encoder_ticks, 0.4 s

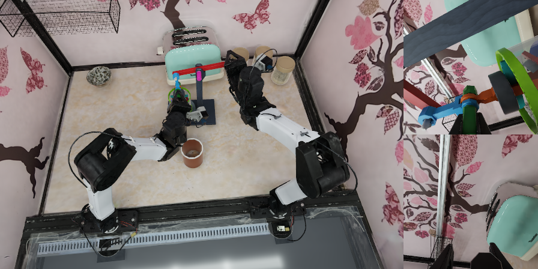R joints 23 86 55 29 13 76, 461 -173 309, 99 13 -3, 0 -25 -97, 40. L joints -47 111 53 57 -47 113, 411 25 191, 100 -3 -1, 0 42 -91, 11. Camera -133 -28 915, 45 -3 -89, -8 -100 -1
2305,3030,2669,2382,2201,2915,40,1517,3314,2645,2698,1518,3333,11

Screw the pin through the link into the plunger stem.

2305,3030,2669,2382,2201,2915,40,1514,3314,2646,2698,1516,3333,44
